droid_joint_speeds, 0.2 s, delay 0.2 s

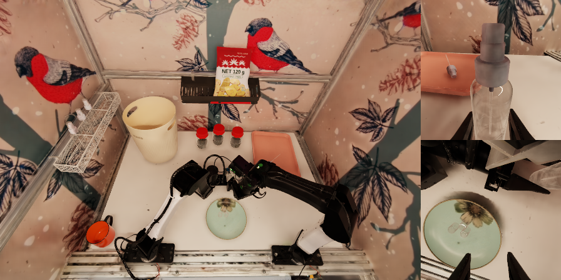R joints 48 90 70 -58 1 25, 215 -69 134, 13 14 -98, 40 -91 -7, 39. L joints -37 145 64 80 49 1, 336 -114 46, 6 -100 -3, -100 -6 0, 36. Camera -153 78 916, 66 -1 -75, 1 -100 3

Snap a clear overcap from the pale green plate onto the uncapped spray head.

[0.27, 0.02, -0.36, 0.48, 0.07, -0.15, 0.57, 0.00, 0.00, 0.00, 0.00, 0.00, 0.00, 0.85]
